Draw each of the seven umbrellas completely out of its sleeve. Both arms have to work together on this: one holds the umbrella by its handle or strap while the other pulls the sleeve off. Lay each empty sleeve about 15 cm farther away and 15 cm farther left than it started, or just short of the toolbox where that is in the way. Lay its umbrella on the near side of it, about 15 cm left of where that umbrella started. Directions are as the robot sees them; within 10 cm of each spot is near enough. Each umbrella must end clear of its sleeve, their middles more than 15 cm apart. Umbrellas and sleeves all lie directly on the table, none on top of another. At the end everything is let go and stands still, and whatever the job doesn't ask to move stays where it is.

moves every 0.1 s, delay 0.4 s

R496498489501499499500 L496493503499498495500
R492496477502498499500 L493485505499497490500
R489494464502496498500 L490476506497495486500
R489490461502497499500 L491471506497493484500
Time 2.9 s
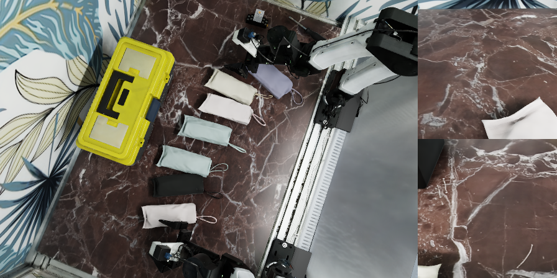C583 R517710346413543522526505596094 L461707201412538526529501596094

R491489469502499499500 L497484503495493482500
R491490470501500499500 L504495499494492478500
R490490469501500500500 L508498497493492477500
R488489463500500500500 L508490498494492478500
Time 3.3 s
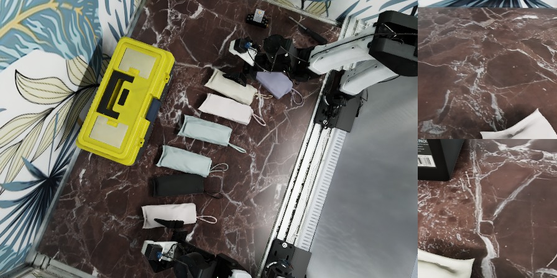C583 R515710335413546516519503598094 L457699204414545524527500596094

R491489476 L507492498495493484500
R491488476500502501500 L508495498495493483500
R491489474499502500500 L510499499494493481500
R490488463499499500500 L508493501494492480500
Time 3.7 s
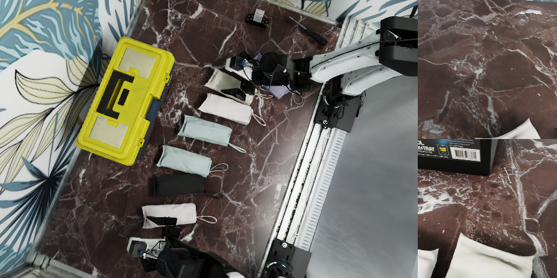C583 R513710322413549512514501599094 L456694206422560518522499597094

R491489472 L507491500495493485500
R493493473499501500500 L509497499495492485500
R493496471500501498500 L512505498495492482500
R492496461500499498500 L511506501495491481500
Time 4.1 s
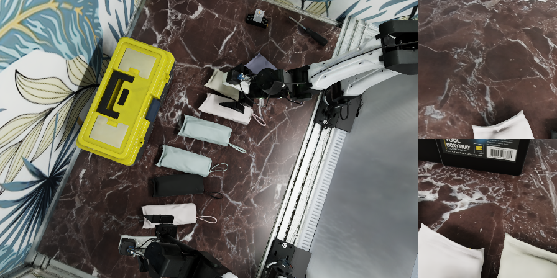C583 R511708311414549509510500599094 L456690208431571513518499598094

R492495471 L509503500496492485500
R494496473499501499500 L510510499496491487500
R494497470499501498500 L511518498496491487500
R493496460499500498500 L509524499496490487500
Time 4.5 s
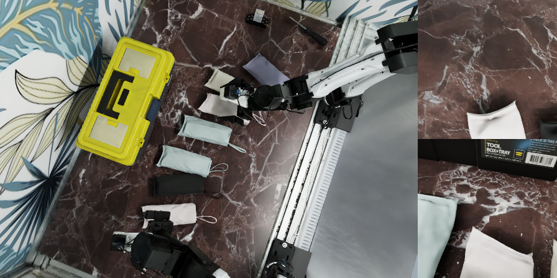C583 R510707299414551505506500600094 L456688210441580508512499599094

R494496469 L507519499497491490500
R495497472500501499500 L506522499498491493500
R496499475500501499500 L505523499498490494500
R495498471 L504526500498491495500
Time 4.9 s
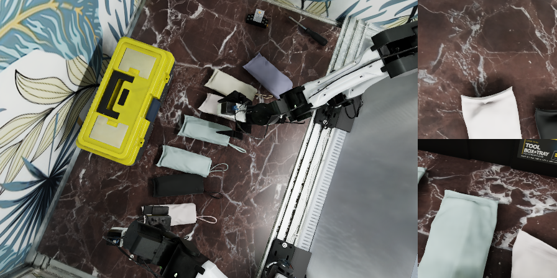C583 R509706287415552501502501600094 L459693212452587503506500600094

R495497474500500499500 L504529500497491494500
R495497480 L504526498498492496500
R495497486 L503521498498493497500
R496498488 L503517497498494498500
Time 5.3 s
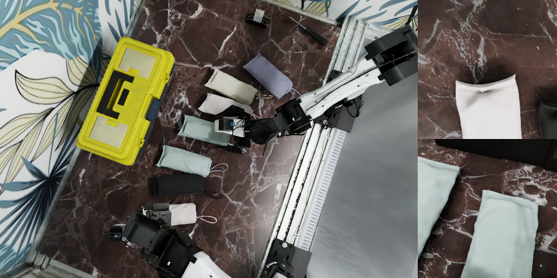C583 R508706277416554499499501600094 L460699213458591500499500600094

R497498490500501500500 L502514497498495499500
R497497491 L503514497497496499500
R497497491 L503514497497496499500
R496497489 L502514497497497498500
